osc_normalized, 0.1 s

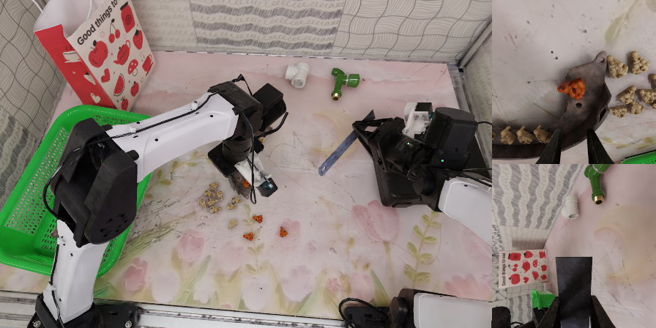R 373 -258 130, 73 50 -46, -24 -44 -87, 26. L 329 17 50, 9 10 -99, -66 75 1, 25. Camera -3 -23 711, 45 2 -89, 1 -100 -2

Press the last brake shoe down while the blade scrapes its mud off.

[0.000, 0.000, 0.000, 0.000, 0.000, 0.000, 1.00, -0.003, -0.001, -0.030, -0.006, -0.001, 0.025, 0.47]
